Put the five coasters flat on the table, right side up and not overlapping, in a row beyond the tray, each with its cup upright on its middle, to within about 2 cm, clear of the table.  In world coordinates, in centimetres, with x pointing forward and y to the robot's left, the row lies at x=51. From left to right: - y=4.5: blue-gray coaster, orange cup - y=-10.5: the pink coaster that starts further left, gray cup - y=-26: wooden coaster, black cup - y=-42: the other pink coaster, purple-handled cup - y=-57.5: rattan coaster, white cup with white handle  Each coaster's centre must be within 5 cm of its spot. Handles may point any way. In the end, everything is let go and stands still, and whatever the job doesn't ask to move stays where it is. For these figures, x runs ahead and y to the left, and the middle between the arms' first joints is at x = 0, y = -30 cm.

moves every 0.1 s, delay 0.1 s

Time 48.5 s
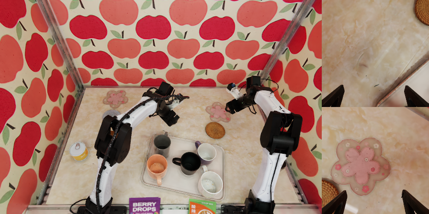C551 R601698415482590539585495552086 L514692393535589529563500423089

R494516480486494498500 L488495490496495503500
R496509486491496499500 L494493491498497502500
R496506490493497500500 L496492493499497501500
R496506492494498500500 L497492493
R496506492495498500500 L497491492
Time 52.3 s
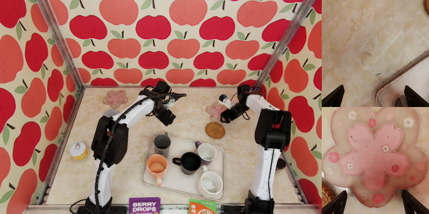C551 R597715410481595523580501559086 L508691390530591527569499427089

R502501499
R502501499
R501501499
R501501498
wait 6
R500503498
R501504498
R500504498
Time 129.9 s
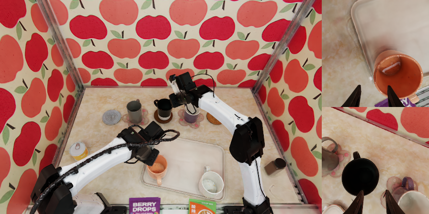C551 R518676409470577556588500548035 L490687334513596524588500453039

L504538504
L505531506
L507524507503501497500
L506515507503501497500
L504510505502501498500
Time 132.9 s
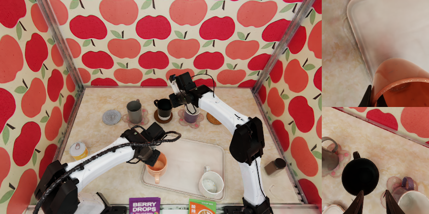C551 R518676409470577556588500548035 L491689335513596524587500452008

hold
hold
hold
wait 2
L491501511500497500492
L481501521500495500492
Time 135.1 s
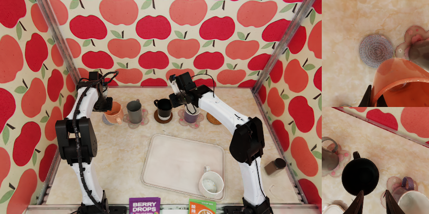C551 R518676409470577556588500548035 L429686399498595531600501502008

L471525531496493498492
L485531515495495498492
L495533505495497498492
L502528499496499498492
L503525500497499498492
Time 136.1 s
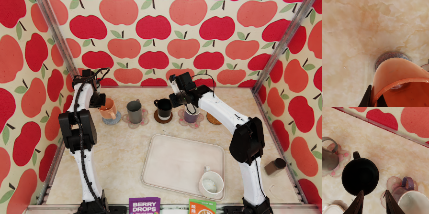C551 R518676409470577556588500548035 L418695409497596529600501509008

L503517501
L503517500
L503515500
L503510500
L503503501
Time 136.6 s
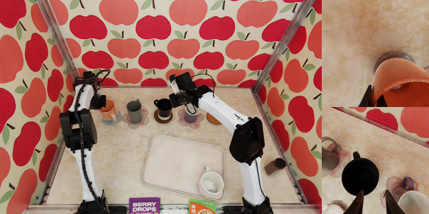C551 R518676409470577556588500548035 L419699409497596526599500510008

L502498501
L502497501
L501497500
L501498499
L500498499
L500498499
L500497499
L500497500
L500497500
L500497499
R507500486498500499500 L500498499501500500527
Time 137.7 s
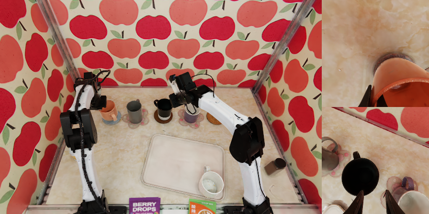C551 R518676409470577556588500548035 L419700409498596526599499511008

R514501472497500499500 L500498500501500500527
R525499449495500498500 L499498499500500501520
R530483437497500499500 L499499497
R531472431499500501500 L498487494
R531472430499500501500 L498473491
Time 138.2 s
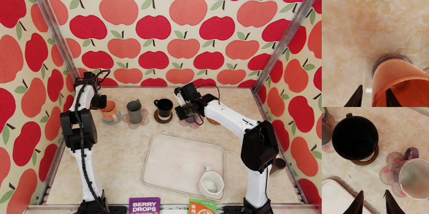C551 R528684391476585546588499548035 L419699410499596528599498510034

R534483427496501500500 L498455488
R536493425494501498500 L499441486
R538499422492501496500 L500450463499498501519
R539499421491501496500 L502468440497496501519
R540499421491502495500 L503490420494495500530
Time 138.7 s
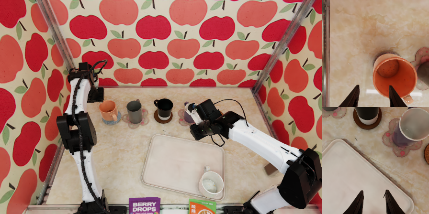C551 R542679361477588540587500550035 L420682405498595531599498511048

R542500420490502495500 L499497425497493501521
R544503419490503494500 L495502441500493502523
R546506419489503493500 L494505452500493502513
R543511428490503493505 L493505469501495502513
R540515436490504492505 L493506477500496502507
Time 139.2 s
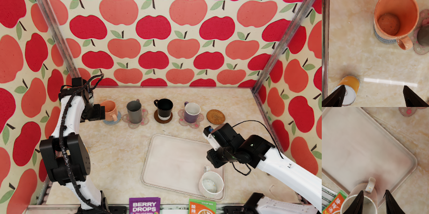C551 R556679330479593531586502551036 L423678375498596527599498517087

R530519456492504493500 L493506489500497502500
R522520472494504494500 L494506496499498502500
R515514487497505495500 L494506500498498502500
R510508493499504497500 L494506500498498502500
R507502497500503498500 L494506500498498502500
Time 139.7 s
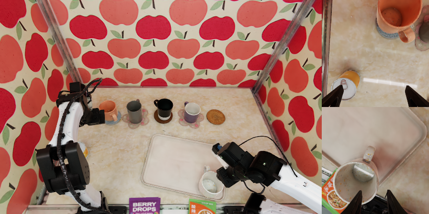C551 R564685316484596524587502550040 L423678371497596529598498518091

R506501499 L494506500
R506500499 L495506499
R506500499 L496506499
R506500499 L498506499
R506500499 L499506500
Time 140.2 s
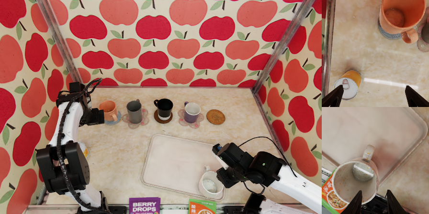C551 R565686316485596523587502549040 L422678371495596529598499520091

R505500499 L500505500
R504500500 L500504500
R502500500 L500503500
hold
hold
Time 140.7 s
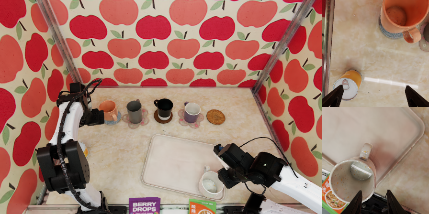C551 R566686315487596524588500548040 L422679371495596528598500520091

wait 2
R498511502
R497523504
R496531505
R493530508502499502500
R490523511503499504500
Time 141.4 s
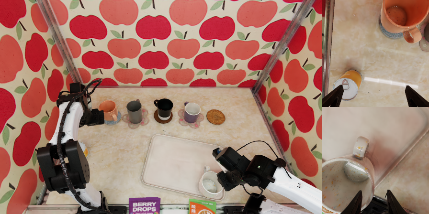C551 R567694314490597522588499548040 L422680371495596527598500520091

R489517512504499504500
R490509510504498504500
R491504508503498504500
R492501507503498503500
R494500505502498502500
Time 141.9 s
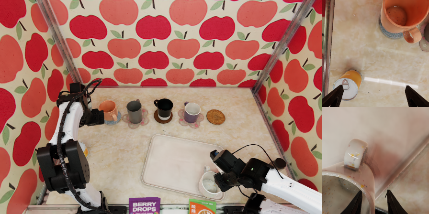C551 R566700316488597523588499547040 L422680371495596527598500520091

R495500504
R496500503
R497500503
R497500502
R498500501500499501460
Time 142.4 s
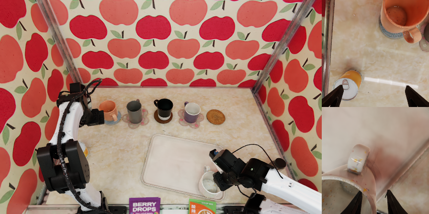C551 R565700317487596525588500548040 L422680371495596527598500520091

R499500500500499501460
R499500500500500500484
R499500498499500500493
R499501498499500500493
R499500499499500501493
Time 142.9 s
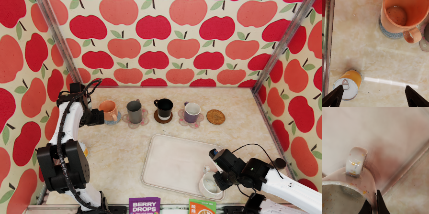C551 R565700318486596526588500548008 L422680371495596527598500520091

R500485499
R500470499
R499462499
R497457501
R496468502502500503492
R498480501
R498488501
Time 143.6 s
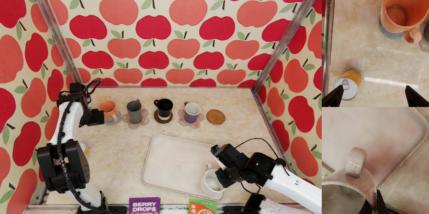C551 R565691317488596524588499548008 L422680371495596527598500520091

R497489502
R495488504503500503493
R494487505503500504493
R494488505503500504493
R495491504503500503493
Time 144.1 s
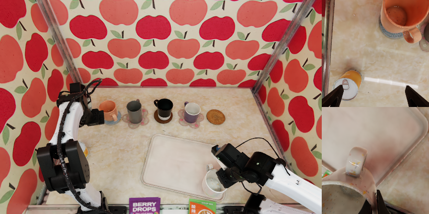C551 R566690317489597523588499548008 L422680371495596527598500520091

R498496502
R499498501
hold
hold
hold
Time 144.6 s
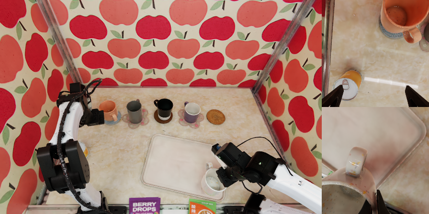C551 R565688317487596524588500548008 L422680371495596527598500520091

R504499516500502500493
R509499532500504500493
R516499555500506500493
R517498570502504501492
R516498578502502501493
R515497581504501502492
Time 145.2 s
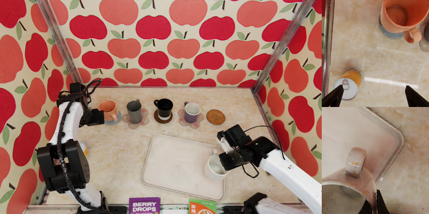C551 R573688334493597523594499534008 L422680371495596527598500520091

R514497582504501502493
R516498581503502503493
R517499580502503502493
R519499579502504502493
R519500577501505502493
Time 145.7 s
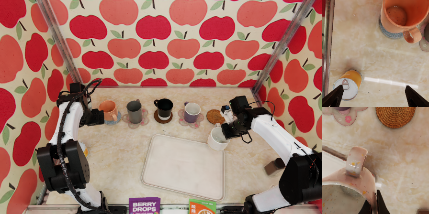C551 R581687368495596526597499525008 L422680371495596527598500520092

R520501575501506502493
R520502572499506502493
R520505568498507502493
R518512557496506502492
R516520548495506502493
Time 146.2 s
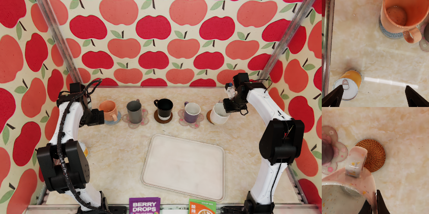C551 R590686404497595532599498515008 L422680371495596527598500520092

R510528524494504502493
R504533508493503502493
R500529495494502502493
R498525495496502502493
R498522495497502502493
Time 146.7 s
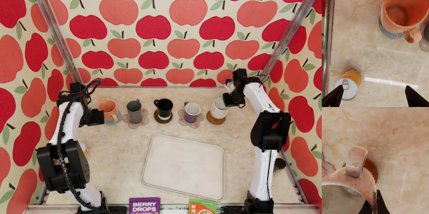C551 R594693414498596529599499511008 L422680371495596527598500520092

R498518497497501502493
R498512499
R498510499
R498510499
R498510499
R498510499
R498510498
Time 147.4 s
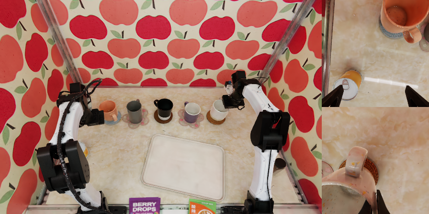C551 R594696414498596528599499511008 L422680371495596527598500520092

R498507498
R499505498
R500503498
R500503498
R501502498
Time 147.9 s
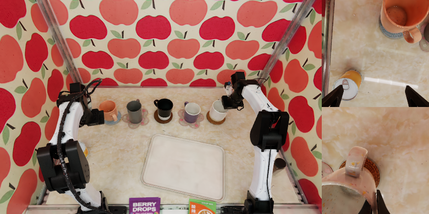C551 R593698414497596527599501510008 L422680371495596527598500520092

hold
hold
hold
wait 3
R500499500501500499528
R500499500501500499528
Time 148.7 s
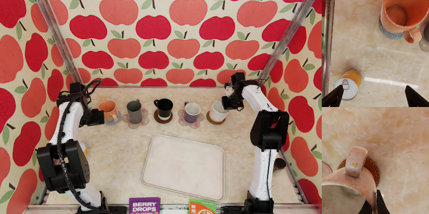C551 R593698414497596527599501510012 L422680371495596527598500520092

R500499499500500499520
R500500496
R500500495
R501500495
R501486493
R502472491
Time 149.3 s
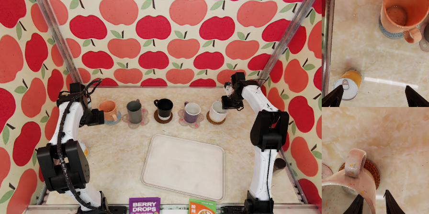C551 R593698414496596528599501510035 L422680371495596527598500520092

R502452489
R502435488
R509441465501501500519
R516454442500501500519
R523473424498502499530
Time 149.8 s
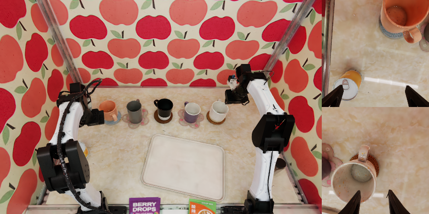C551 R594682408496596528600501509049 L422680371495596527598500520092

R525481426499501499520
R521488442501500499523
R517492454502499500514
R512495469502498500513
R509497478502497500506
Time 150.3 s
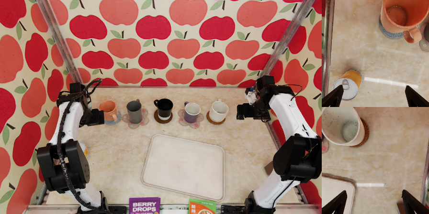C551 R604674379499597526600501503088 L422680371495596527598500520092

R504498491502496500500
R501500498501496500500
R499501503501497500500
R499501503
R499501503
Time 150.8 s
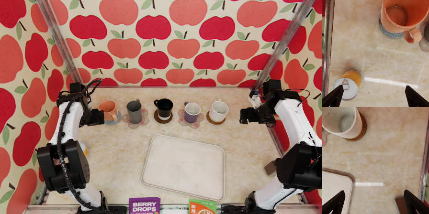C551 R606673374499596527600500504092 L422680371495596527598500520092

R499501503
R499501502
R499502502
hold
hold
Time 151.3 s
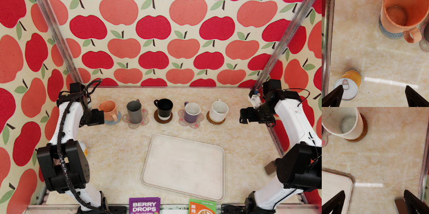C551 R605673375498596528600500506092 L422680371495596527598500520092

hold
hold
hold
hold
hold
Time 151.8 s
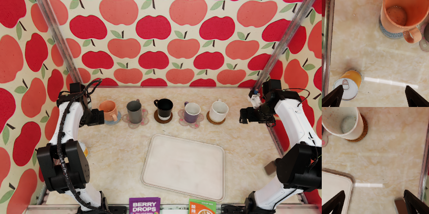C551 R605673375498596528600500506092 L422680371495596527598500520092

hold
hold
hold
hold
hold
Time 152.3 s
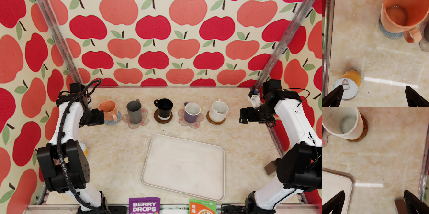C551 R605673375498596528600500506092 L422680371495596527598500520092

hold
hold
hold
hold
hold
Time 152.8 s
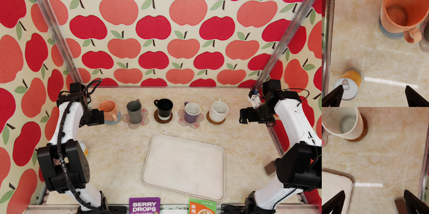C551 R605673375498596528600500506092 L422680371495596527598500520092

done
